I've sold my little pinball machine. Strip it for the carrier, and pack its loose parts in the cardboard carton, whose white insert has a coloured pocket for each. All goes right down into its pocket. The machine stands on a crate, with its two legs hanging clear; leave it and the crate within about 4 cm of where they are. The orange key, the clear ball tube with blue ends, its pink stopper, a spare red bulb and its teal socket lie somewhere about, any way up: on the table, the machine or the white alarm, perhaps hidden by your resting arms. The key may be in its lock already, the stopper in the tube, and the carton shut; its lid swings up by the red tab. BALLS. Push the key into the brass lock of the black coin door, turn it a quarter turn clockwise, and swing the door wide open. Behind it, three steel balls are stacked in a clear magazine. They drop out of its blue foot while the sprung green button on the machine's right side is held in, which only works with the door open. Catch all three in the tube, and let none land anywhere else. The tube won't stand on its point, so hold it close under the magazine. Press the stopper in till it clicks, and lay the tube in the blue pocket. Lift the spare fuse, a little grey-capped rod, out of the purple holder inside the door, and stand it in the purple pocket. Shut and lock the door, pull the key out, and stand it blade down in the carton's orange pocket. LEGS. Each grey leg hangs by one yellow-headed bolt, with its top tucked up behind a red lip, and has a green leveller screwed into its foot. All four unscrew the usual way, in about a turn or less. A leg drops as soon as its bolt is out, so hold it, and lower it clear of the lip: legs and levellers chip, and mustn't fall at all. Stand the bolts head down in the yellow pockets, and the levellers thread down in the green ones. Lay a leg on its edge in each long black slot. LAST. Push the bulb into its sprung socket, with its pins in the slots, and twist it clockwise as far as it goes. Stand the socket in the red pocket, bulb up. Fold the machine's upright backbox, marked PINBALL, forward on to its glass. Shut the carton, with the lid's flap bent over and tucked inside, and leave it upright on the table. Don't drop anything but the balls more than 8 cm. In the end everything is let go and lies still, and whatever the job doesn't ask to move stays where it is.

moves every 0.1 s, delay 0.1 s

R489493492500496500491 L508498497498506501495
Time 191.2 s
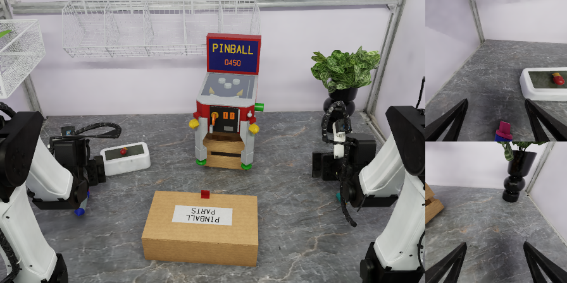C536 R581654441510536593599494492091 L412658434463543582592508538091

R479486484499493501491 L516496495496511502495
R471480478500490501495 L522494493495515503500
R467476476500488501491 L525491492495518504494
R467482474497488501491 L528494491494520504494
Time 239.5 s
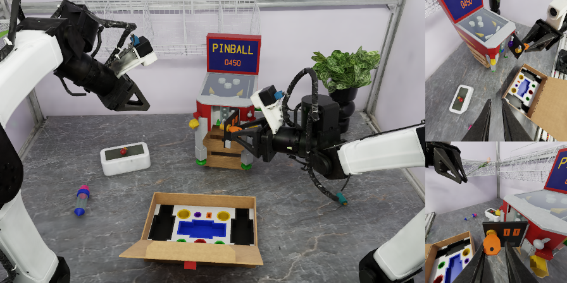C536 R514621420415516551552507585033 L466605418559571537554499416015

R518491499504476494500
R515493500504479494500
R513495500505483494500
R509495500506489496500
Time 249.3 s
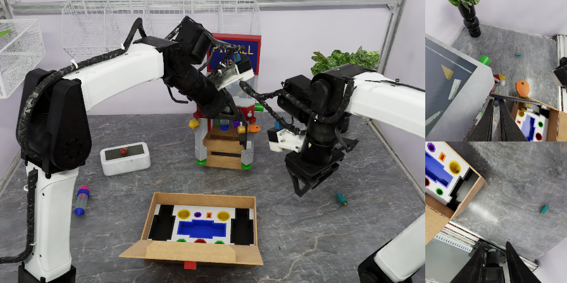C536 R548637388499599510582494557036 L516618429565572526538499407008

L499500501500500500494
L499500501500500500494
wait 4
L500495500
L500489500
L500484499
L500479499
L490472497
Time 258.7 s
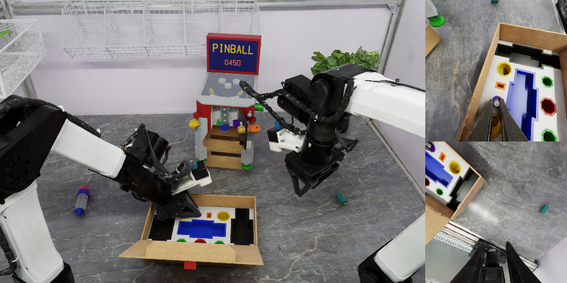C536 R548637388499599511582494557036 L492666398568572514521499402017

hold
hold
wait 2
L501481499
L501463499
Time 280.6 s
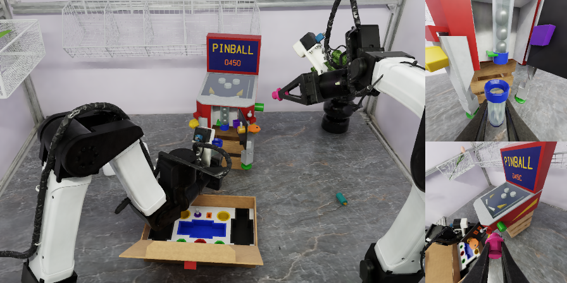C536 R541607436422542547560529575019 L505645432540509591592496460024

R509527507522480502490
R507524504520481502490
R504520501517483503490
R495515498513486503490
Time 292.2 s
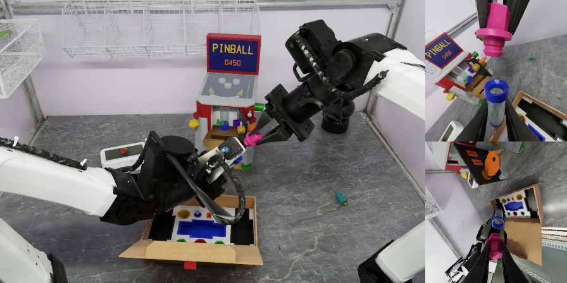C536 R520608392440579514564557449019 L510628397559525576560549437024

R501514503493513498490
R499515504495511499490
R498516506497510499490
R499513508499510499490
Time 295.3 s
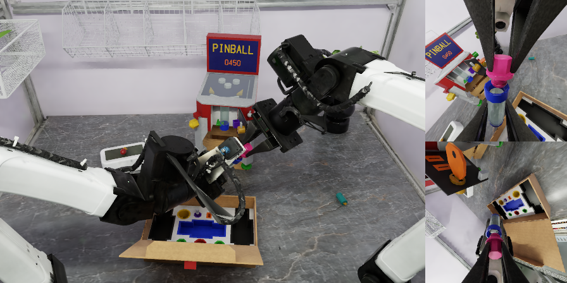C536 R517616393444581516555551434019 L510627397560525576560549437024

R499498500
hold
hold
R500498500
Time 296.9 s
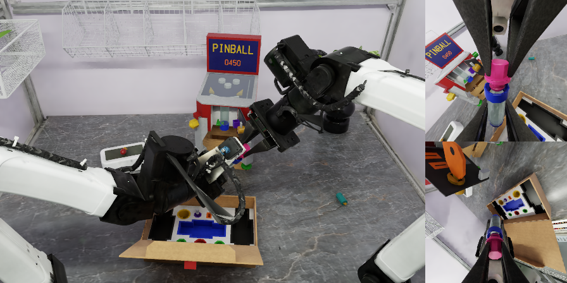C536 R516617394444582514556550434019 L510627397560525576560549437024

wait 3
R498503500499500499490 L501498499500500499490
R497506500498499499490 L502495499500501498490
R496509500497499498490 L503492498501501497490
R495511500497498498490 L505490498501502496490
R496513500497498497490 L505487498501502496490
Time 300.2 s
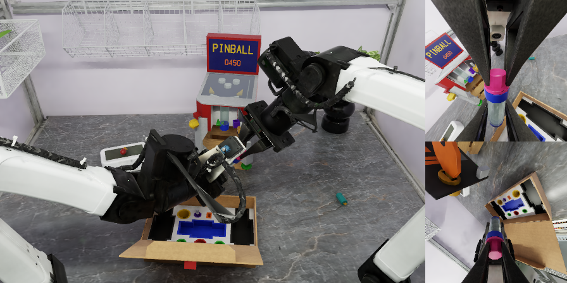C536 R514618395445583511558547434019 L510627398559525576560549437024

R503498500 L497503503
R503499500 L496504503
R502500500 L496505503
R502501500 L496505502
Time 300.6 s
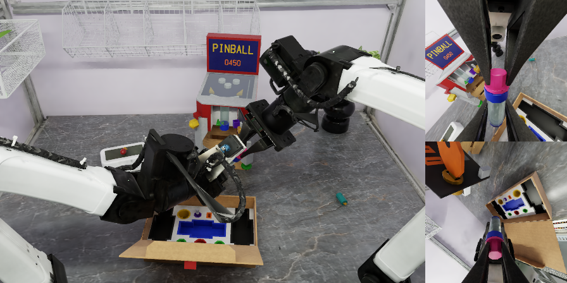C536 R514617395444582511558548434019 L510626398560524576560549437024

R502502500 L496506502
R502502500 L496506502
R501502499 L496506502
L496506502
R501502499 L496506502
L497506501
R501502499 L498506500
L498506500
L498506501
L497505501
L498505501
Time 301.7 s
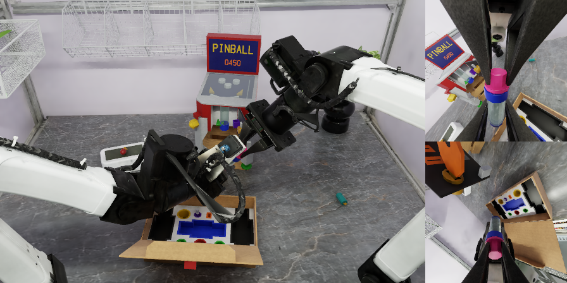C536 R514617394444582511558549434019 L510626398560524576561549437024

L498505500
L498505500
L498504500
L498504501
L498504501
L499504500
L499504500
L498504501
L498504501
R502500500 L499504500
R502499499 L499504500
L499504500
L499503501
R501498501 L499503501
R501498501 L498503501
R501498501 L499503501
R501498501 L499503500
R501498501 L499503501
R501498501 L499503501
R501498501 L499503501
R500498501 L499503500
L499503501
R501498501 L499503501
R500498501 L499503500
R500498501500501500522 L499503501
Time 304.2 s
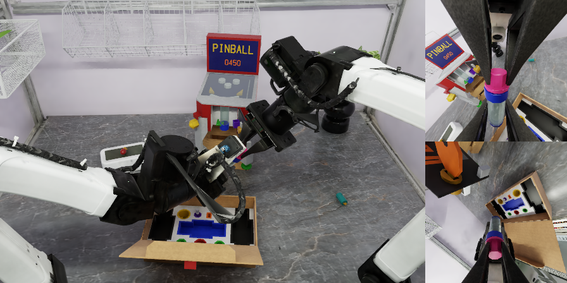C536 R515618394444582511558548434019 L510626397560524576561548437024

R500498501500501500522 L499503501
R499498501500500500515 L499501500
R493496501501499503500 L504495497500503498490
R491495501502498504500 L506492496501505497490
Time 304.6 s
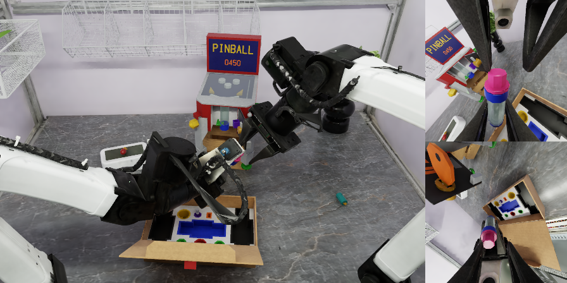C536 R517618394448585511558545432039 L508629399555528579561551439024

R492496501502498504500 L506492496501505496490
R493497501501498503500 L506492496501504496490
R495498501 L505492497501503497490
R496499500 L504492498501502497490
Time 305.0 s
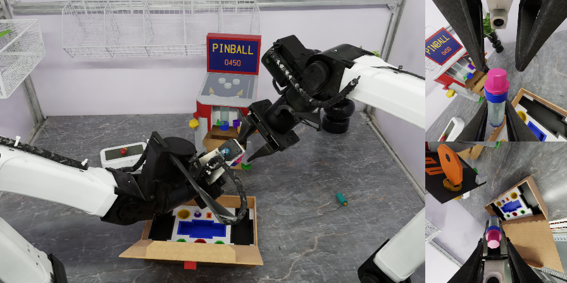C536 R516618395447584512557547433039 L509629398557528577560550438024

R497500499 L502492499501501497490
R498500499 L502493499
L501494500
L500496500
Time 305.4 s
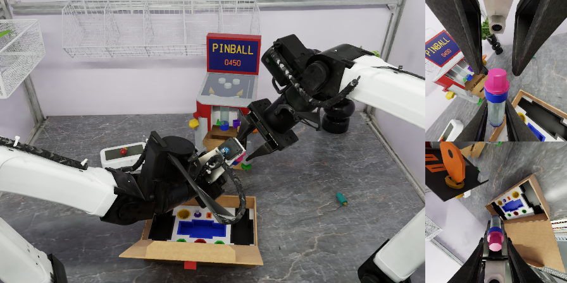C536 R516617395445583512557547433039 L509628398559526577560549437024

L500498500
hold
hold
hold
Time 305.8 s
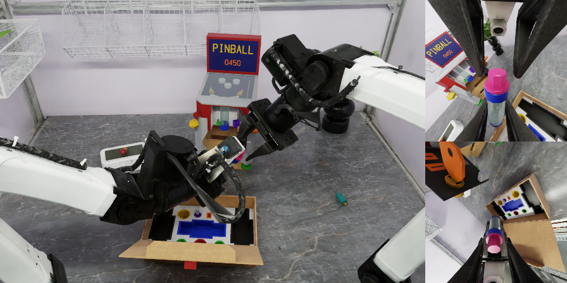C536 R516617395445583512557547433039 L509628398559525577561549437024

hold
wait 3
R504496498
R507492497
R515480496502499500500
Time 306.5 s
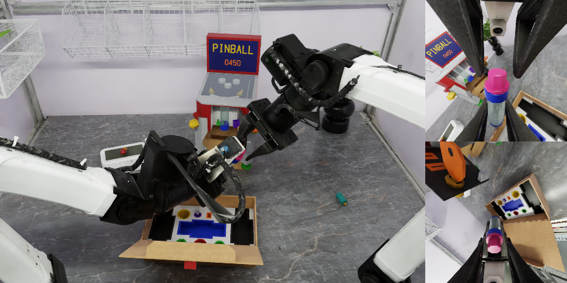C536 R516616395445583512558547434039 L509628398559525577561549437024

R523471496503498499500
R524473496503499499500
R520480499508494498500
R515491501513490496500
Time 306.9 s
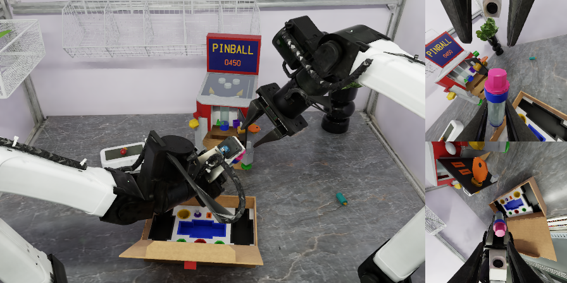C536 R520608395445582514559551437039 L509628398559525577561549437024

R511494507517487495487 L498506498495503506490
R509492511521485495487 L495513497490505512490
R508490515524485496493 L492517496486507518490
R507489518526485496500 L490521495484507520490
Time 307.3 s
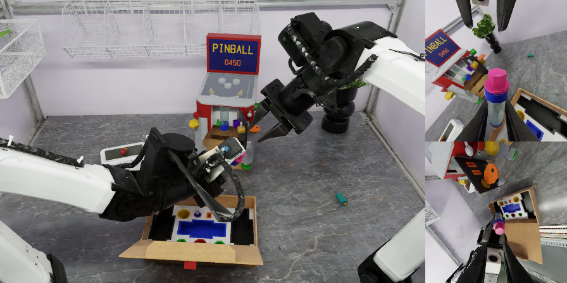C536 R521607396446583516569555452027 L509628398559531574557549434024

R507489519527485497500 L489529492482508523490
R507491520527485496500 L487535489480509525490
R507495520527485496500 L486537488479509526490
R507498520527485495500 L485538488479510527490
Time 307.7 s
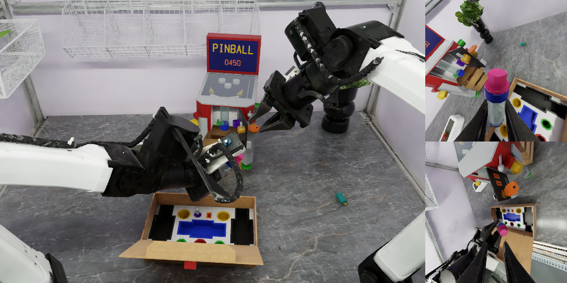C536 R522604401444579526576561477027 L506631397556550565546547424024

R506499520527485495500 L484541487479510528490
R506498520527485496500 L482542486478510528490
R505497518525486497489 L482540485478511527490
R504497516523487497489 L481537484478511527490
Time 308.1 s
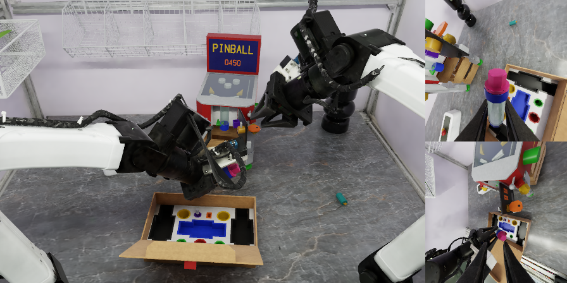C536 R523605406443575534580559503025 L504638396548572551530541414024

R502497515523487498491 L480535483478511526490
R502498515523486498500 L479534482478510526490
R503500516524485498500 L477534482478510526490
R503499516526484498500 L476534481478510527490
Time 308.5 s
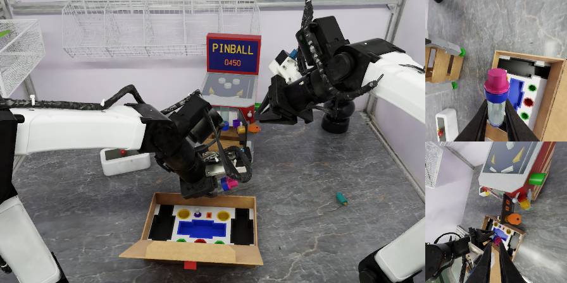C536 R524607411441570540581554524014 L501645394535587535516531406024

R502500516527483498500 L475533481477510527490
R501500516527483498500 L474532480477510527490
R501499515526484498500 L475540480480509522490
R500499513524485499500 L475545480483507517490
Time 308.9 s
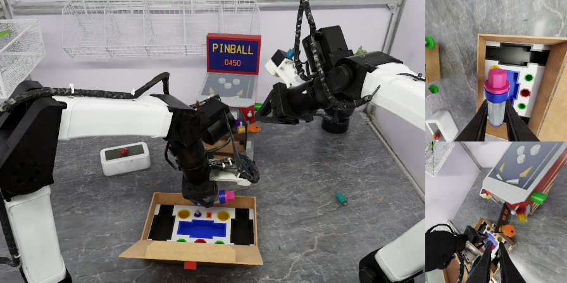C536 R525609416437563545576542549014 L498653393516597517503516401024

R500499511521487499500 L477546481486506514490
R500497508516490500500 L480537483489505511490
R501500510518489500500 L485526487491503508490
R501506512520487499500 L488516489493502506490
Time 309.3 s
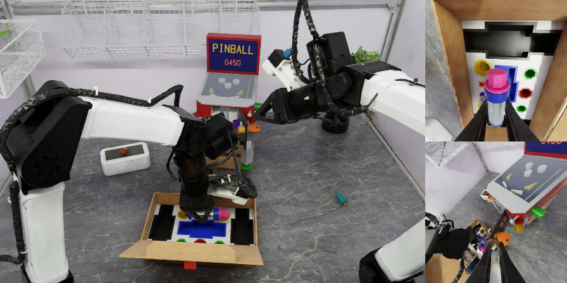C536 R525609419432556547570531564014 L495662391509599510498511401024

R502511513521486498494 L489512489493502505490
R501510513520486498494 L487513488492502506490
R500507512518488499500 L486513487492502506490
R500504508514491500500 L486513487492502507490
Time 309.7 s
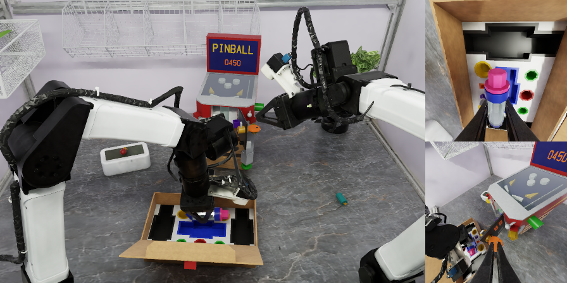C536 R525613422428551548563517576008 L495662391511599511498511401024

R500504506512492500493 L486512488493501507490
R501505506511492500493 L489509490494501505490
R502508507511492500500 L492504493496501503490
R502510507510492500500 L496501496
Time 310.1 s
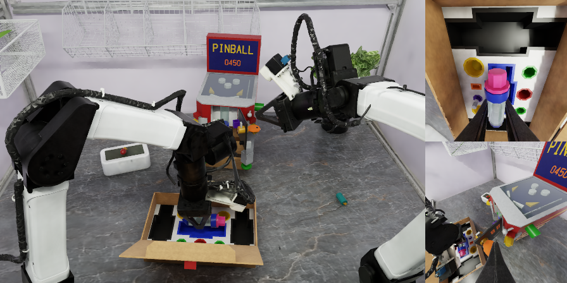C536 R525613424425547548557508582000 L493664389507600506497506400024

R502509505509493500500
R501506503506495500500
R501504501504497501500
R501503500
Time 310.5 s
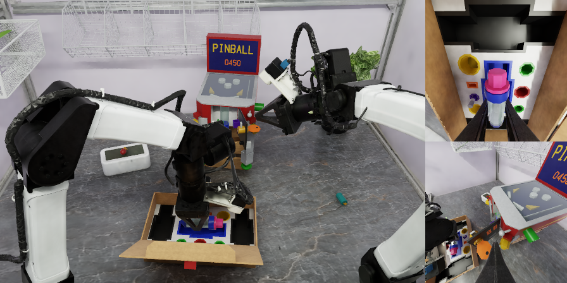C536 R525614426423544546552501585000 L492664388506600504496504400024

R502504500
R502505499
R503506499
R502505499
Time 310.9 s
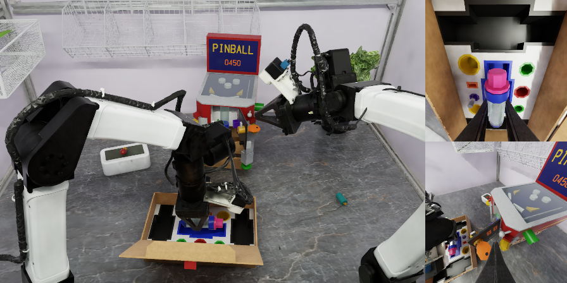C536 R525615426422543546551500586000 L492664388506600504496504400024

hold
hold
hold
hold
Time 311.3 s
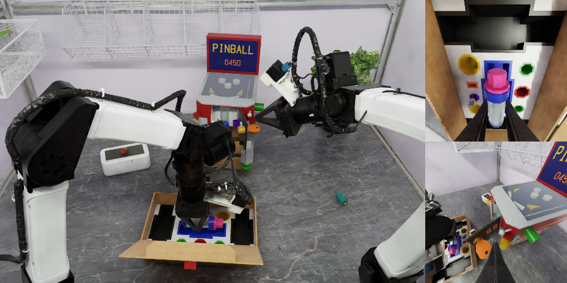C536 R525615425422542546551500586000 L492664388506600504496504400024

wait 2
L501502498500500501490
L501504497
L501505497499500502490
L500505498
L500504498
L500502498
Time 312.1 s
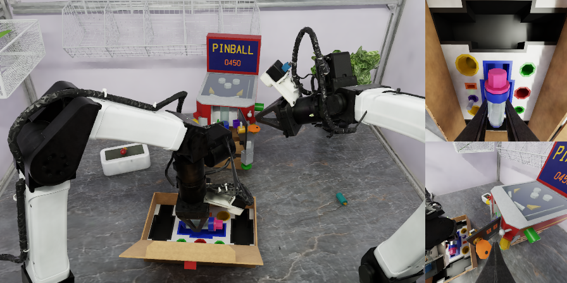C536 R525615425422542546551501586000 L492666388505600503496503400024

hold
hold
hold
hold
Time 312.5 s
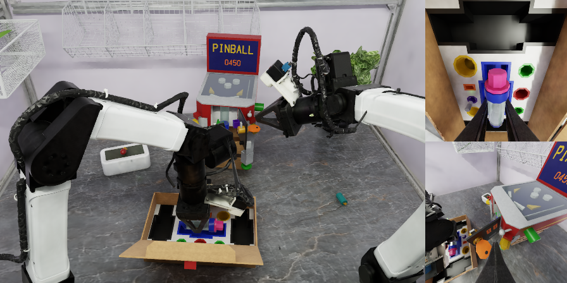C536 R525615425422542546551501586000 L492666387505600503496503400024

hold
L499503500
L499505500499500502490
L499507500
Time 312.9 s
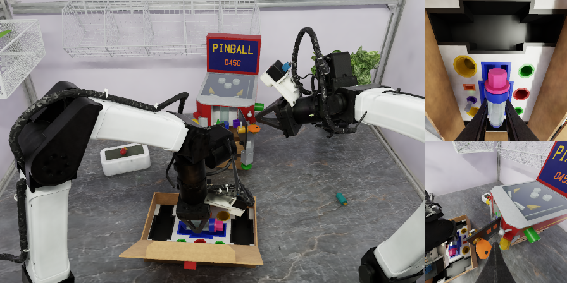C536 R525615425422542546551501586000 L492666387504600503496503400024

L499508500499501502490
L500506501
L501506501
L501508502
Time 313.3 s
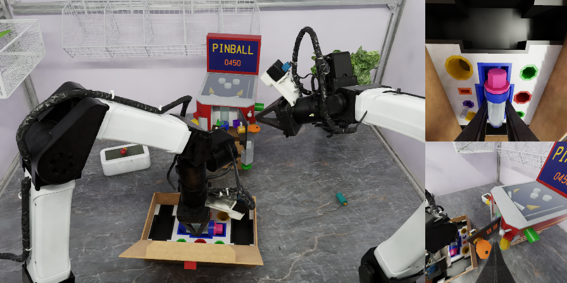C536 R525615425422542546551501586000 L492668387502600502496502400024

L500510501
L500508501
L499506500
L500503500
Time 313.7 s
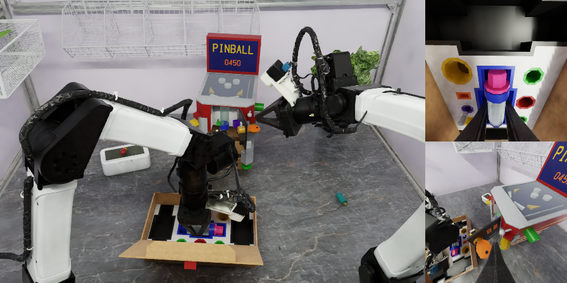C536 R525615425422542546551501586000 L492670387502600502496502400024

L500502500
L500502500
L500502500
L499502500
L499502500
L499502500
L500500500
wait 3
R486499497500502500500 L501500501500500500514
R472499494500503500500 L501500501500500499506
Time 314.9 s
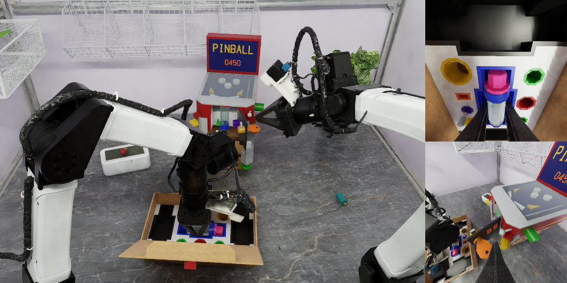C536 R525616425422543546552501586000 L492670387502600502496502400026

R469498495500510501500 L501485501
R475495500501516501500 L500469500
R487494507502519502500 L500463499
R491492510502522502500 L499452501501499498500
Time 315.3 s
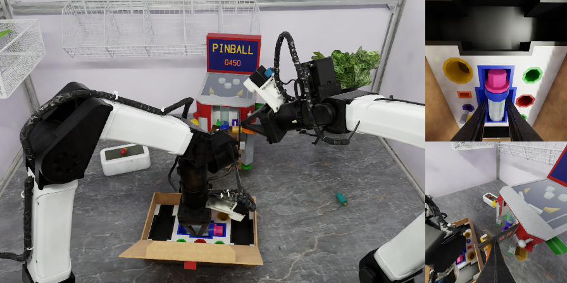C536 R517617422426545550557502582000 L492668388502600502496502400030

R491493511502523502500 L495446501502499498500
R492493511502521502500 L494448500502499498500
R492493512503524502500 L489456506507500493500
R493493514503527503500 L484465511512502489500
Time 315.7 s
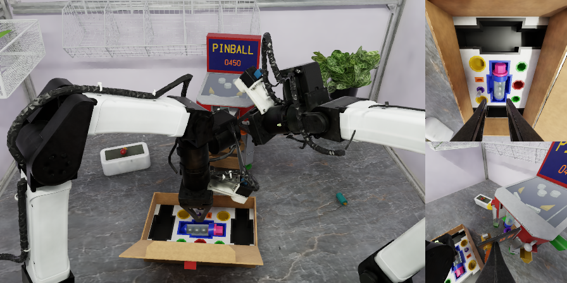C536 R513617422437546562571501571000 L494656389505600504496504400030

R491492516503530503500 L481472515517503485500
R492493519503532503500 L483475522520503482500
R493494523502533503500 L488476527522503479500
R495492524502534503500 L492476530524504478500
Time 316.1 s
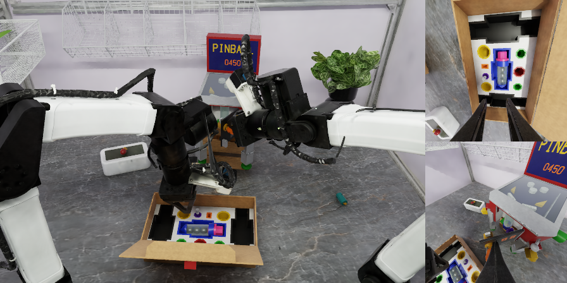C536 R509617424456545577587501550000 L485650391518597517494519402030

R499493524502534502500 L495474530524505477500
R501493523502534502500 L498472530524506476500
R503493524502533501500 L499470530525506476505
R505493525503533501500 L499469529525507476505
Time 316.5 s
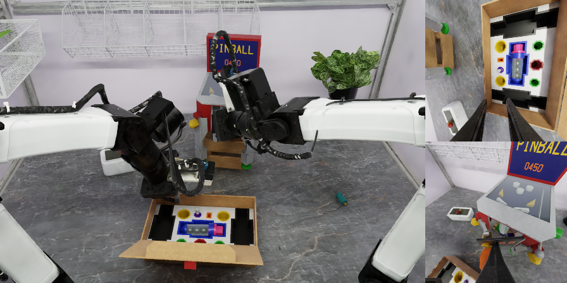C536 R507617429476545586596501526000 L481649397532589533496536407031

R506493519503524501500 L500468528526508475500
R507494511503516501500 L500465528526508475500
R503495490504510501514 L501465526526508476500
R496495475505508500510 L501463524525508477500
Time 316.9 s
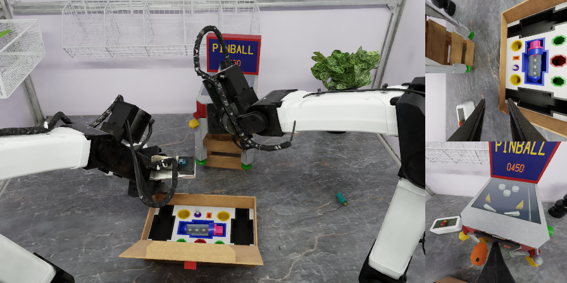C536 R509617433495545589600501505003 L476646404550572548502554416034

R492496469506506500507 L503464520523508480500
R495498474510509500500 L501462520524508480500
R499498485516513500500 L499461521525508479500
R499497493521516501513 L495460521527508477505
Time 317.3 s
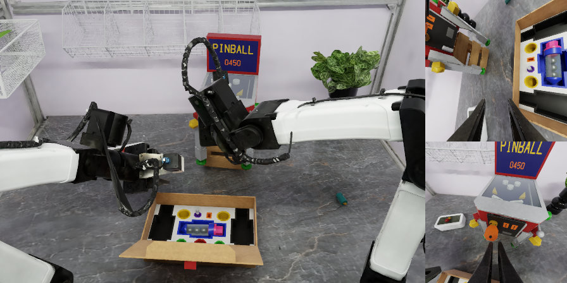C536 R505618424498539592600499502011 L474644410562555556509566425034

R495496496523516502513 L494458521529508477505
R495496500518513502508 L500462515524508482500
R496496500517512501512 L501462513523508483500
R496494499517512502512 L500462512522507484500
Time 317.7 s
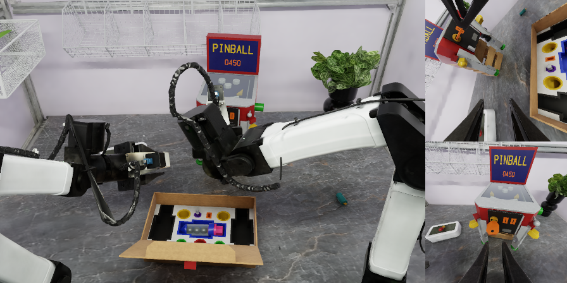C536 R504619422507525597600500493026 L472640415570536561517574436039

R495496497516511501507 L495466512520506484500
R495499497512508500500 L496470508516505488500
R498497500510507500500 L497469506516505489500
R499495504509507501500 L497470504515504490500
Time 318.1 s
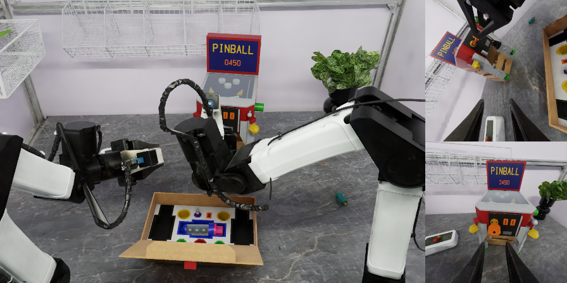C536 R503618422514511598599502486035 L471636419576519562524580446039

R499498506508507500500 L495475505514503490500
R499502507507507499500 L494477505513503490500
R500504507507506499500 L494476505514503490500
R501503506506506499500 L494476503512503491500
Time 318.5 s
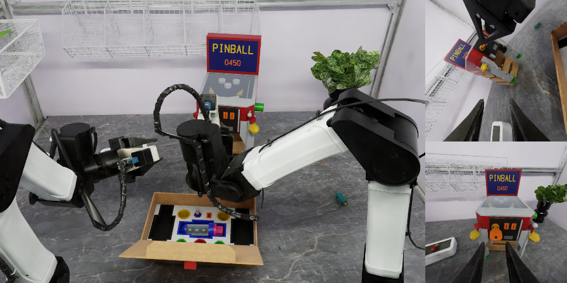C536 R502617424517505598598504483035 L470635421578510562529582450039

R502502504504505499500 L496477501510502493500
R502501502502503500500 L497478499508502495500
R501502501 L498483498506501497500
R501504501 L497487499504501497500
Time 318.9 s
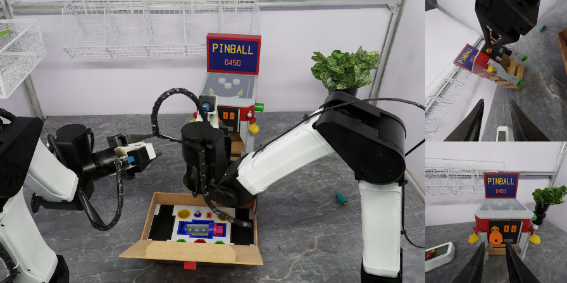C536 R502617425520501598598505480035 L470631422580502560532584455039

R501505501 L497489499503500498500
R500505501 L497490499503500498500
R500506501 L497492500503500498500
R500504500 L498493499
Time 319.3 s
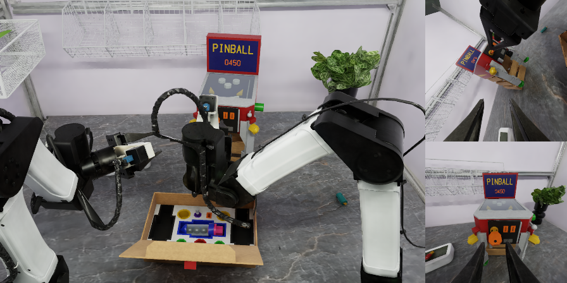C536 R502617425521501598598505479035 L469630422580500560533584457039

L499496499
L499499500
hold
hold
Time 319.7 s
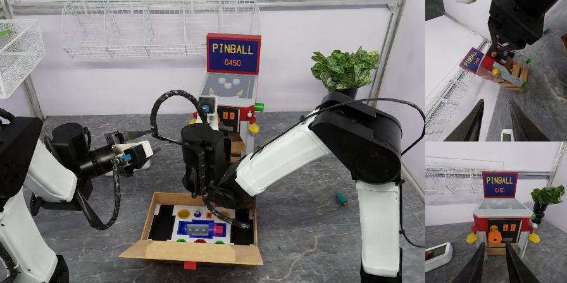C536 R502618425521501598598504479035 L469628422580498560534584458039

hold
hold
R500500506500499497500
R500500510500499495500
R500500512500498494500
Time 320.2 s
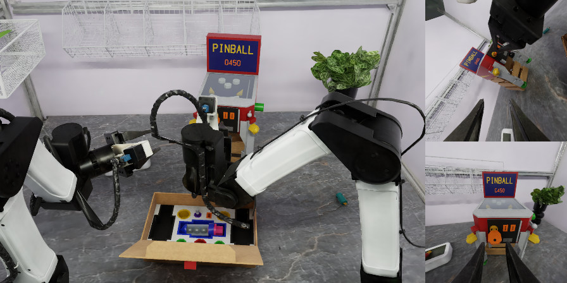C536 R503618426522500598598503478035 L469628422580498560534584458039

R498499512500498496500
R496498510500497498500
R495497509500497499500
R495497510
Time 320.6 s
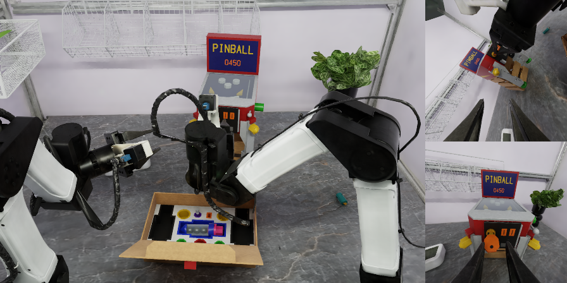C536 R504619429522500597597498478035 L469628422580498560534584458039

R496496511
R496496511
R495495508
R494495505
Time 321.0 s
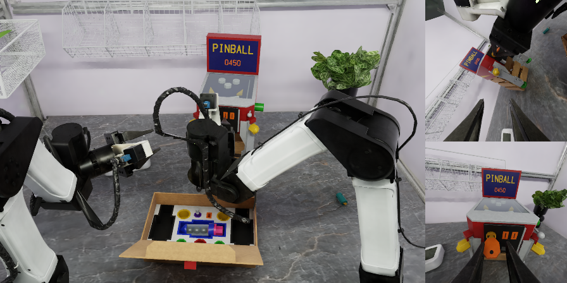C536 R504619431521500598598498479035 L469628422580498560534584458039

R494495503
R494495503
R494494503
R494494503
R496495502
